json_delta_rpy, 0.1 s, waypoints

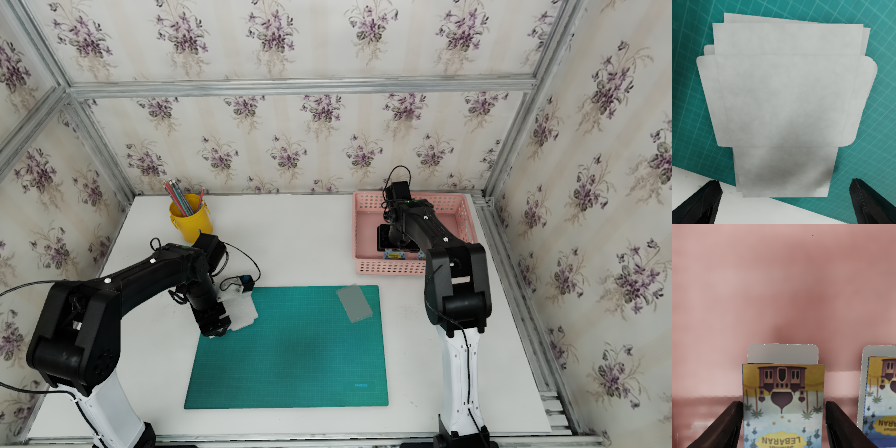R 508 -244 40, 33 -2 -94, -6 -100 0, 56. L 308 219 31, -1 -1 -100, -87 -49 1, 86. Camera -115 -77 881, 64 0 -76, -1 -100 0

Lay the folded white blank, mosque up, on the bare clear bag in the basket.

{"right": {"position": {"x": 2.0, "y": 0.0, "z": -14.0}, "rotation": {"roll": 0.3, "pitch": 0.3, "yaw": 0.1}, "grip": 0.60}, "left": {"position": {"x": 2.0, "y": -2.0, "z": -10.0}, "rotation": {"roll": 0.1, "pitch": 0.7, "yaw": 0.3}, "grip": 1.00}}
